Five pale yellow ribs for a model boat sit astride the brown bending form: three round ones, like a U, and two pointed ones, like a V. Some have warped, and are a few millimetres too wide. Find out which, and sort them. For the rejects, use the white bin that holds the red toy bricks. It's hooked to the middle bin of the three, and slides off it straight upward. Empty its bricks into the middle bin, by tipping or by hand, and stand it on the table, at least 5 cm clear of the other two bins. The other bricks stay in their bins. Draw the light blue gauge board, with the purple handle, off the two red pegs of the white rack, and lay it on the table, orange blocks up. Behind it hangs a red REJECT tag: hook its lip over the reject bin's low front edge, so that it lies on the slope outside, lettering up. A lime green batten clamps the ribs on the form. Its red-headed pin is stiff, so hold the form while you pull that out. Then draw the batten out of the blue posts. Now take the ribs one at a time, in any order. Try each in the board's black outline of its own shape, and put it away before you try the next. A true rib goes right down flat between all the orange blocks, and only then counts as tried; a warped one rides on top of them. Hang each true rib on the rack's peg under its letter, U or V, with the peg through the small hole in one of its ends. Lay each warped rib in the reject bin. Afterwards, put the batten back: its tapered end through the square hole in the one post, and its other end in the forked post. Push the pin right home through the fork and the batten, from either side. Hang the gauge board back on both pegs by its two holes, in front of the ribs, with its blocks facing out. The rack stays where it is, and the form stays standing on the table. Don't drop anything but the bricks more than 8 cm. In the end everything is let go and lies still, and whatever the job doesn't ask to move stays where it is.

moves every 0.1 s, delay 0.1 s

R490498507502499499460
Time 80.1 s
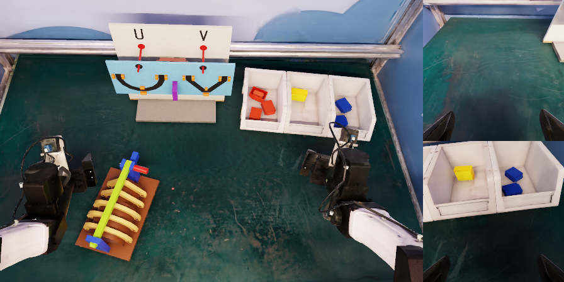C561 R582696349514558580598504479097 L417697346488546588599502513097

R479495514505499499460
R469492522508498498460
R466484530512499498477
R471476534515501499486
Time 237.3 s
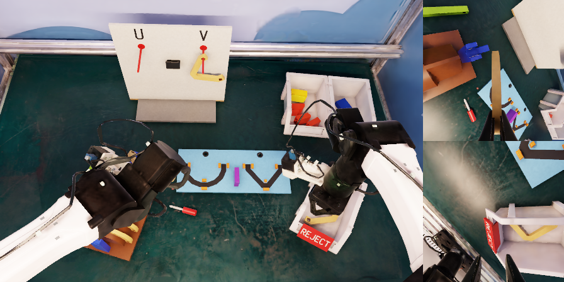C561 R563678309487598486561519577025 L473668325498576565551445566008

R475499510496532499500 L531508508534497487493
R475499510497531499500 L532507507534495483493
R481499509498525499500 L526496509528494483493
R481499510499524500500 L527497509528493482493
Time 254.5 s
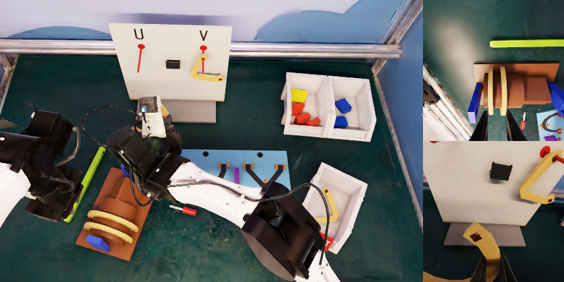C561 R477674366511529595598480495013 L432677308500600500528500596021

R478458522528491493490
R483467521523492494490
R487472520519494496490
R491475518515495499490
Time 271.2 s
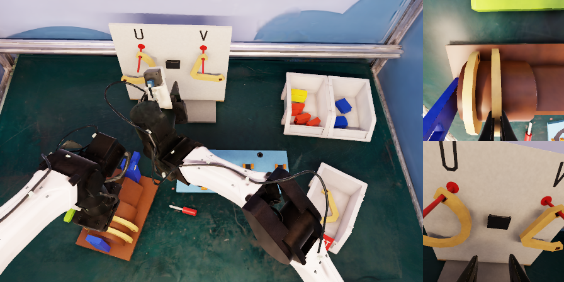C561 R481667380507522597599488496033 L447694308500600500528500596008

R523509468478513510500
R524508466478513509500
R524505465478513510500
R523504464478512510500
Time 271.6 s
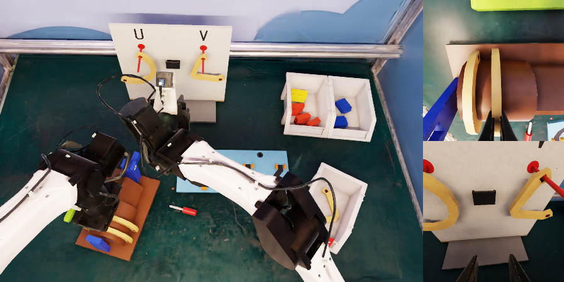C561 R484670374513539591599497487033 L447694308500600500528500596008

R525505463477512510500
R526506462477512510500
R526507461477512509500 L500486500
R526507461476511509500 L499472500
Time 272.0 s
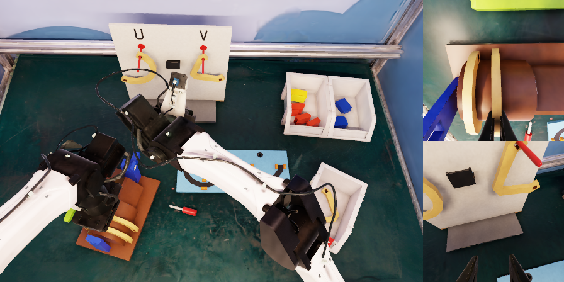C561 R487672367515558580597508476033 L447694308500600500528500596008

R525505463478510508500 L502458502502500501493
R523503465480509507500 L505449504504501501493
R523501468482509505500 L505451501504502501493
R524499469482509507500 L510462503509503504493
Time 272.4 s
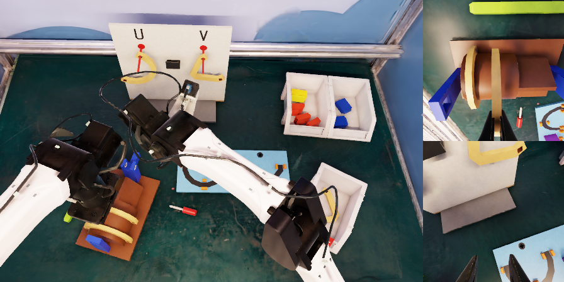C561 R490676358514574566593512467033 L448683310501600504528496596008

R526498468481510508500 L515470508515504505493
R527499465479511509500 L520475514521504506493
R527501463477511509500 L522474522525503505493
R527503461476510508500 L523471529529502504493
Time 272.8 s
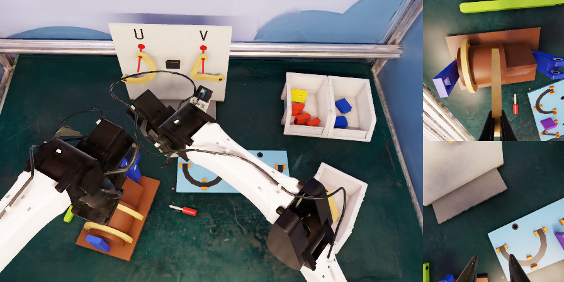C561 R493677352510584553588517456033 L454675310498599515537487592008

R526505460476510508500 L524469533531501503493
R527506458476510508500 L525468535532501503493
R526507457475510508500 L526466536533501502493
R525507457475509508500 L527466535533501502493
